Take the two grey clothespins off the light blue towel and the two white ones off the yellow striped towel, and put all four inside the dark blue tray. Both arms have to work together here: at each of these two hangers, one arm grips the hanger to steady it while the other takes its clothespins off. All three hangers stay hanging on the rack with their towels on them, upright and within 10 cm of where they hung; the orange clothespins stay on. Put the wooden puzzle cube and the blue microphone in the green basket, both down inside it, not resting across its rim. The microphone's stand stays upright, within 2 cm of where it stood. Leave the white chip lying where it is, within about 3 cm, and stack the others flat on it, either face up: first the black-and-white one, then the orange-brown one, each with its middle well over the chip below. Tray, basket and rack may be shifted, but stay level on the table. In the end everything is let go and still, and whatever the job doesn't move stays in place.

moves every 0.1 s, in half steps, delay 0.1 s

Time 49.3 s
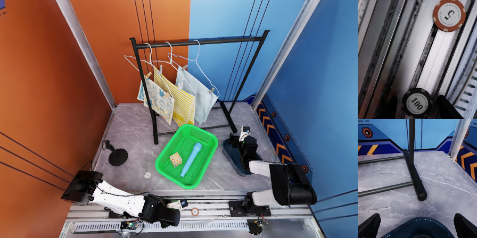C550 R593694381513533593599499486094 L490721280537592514535500406055

L491500498497502505500
L496500499
hold
hold
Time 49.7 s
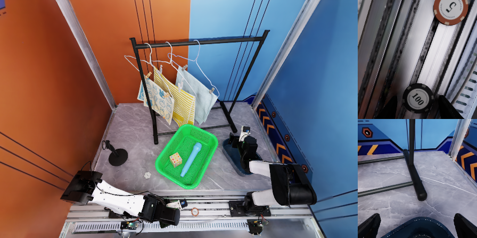C550 R593694381513533593599499486094 L489721280534593513534500406055

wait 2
L504502499
L508504498501500496500
L506506499
L502510502
L502510502
L502510502
L502510500
L502510500
L502510502
L502510502
L502510502
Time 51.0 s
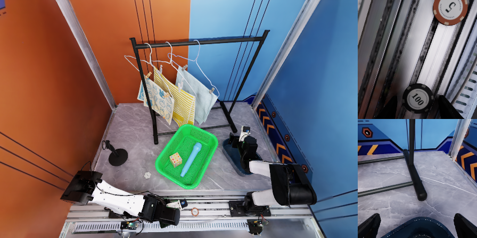C550 R593694381513533593599499486094 L489721280535593513534500406055

L500510500
L496510501
L500500500500500500500
hold
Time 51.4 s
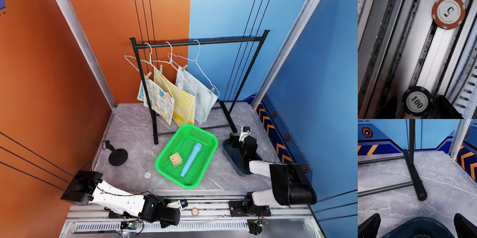C550 R593694381513533593599499486094 L490721280536592513534500406055

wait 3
L500502500
L500502500500500500495
L500502500500500500495
L500502498500500500492
L498502498498500500492
L498502498498500500492
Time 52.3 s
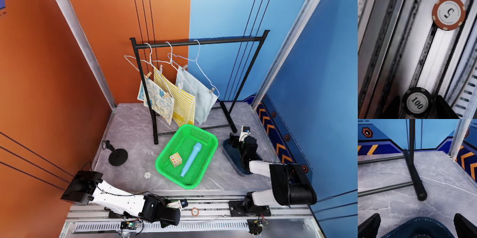C550 R593694381513533593599499486094 L490721280537592513534500406046

L498502498498500500492
L498502498500500502492
L496502499500500502492
L496502499500500502492
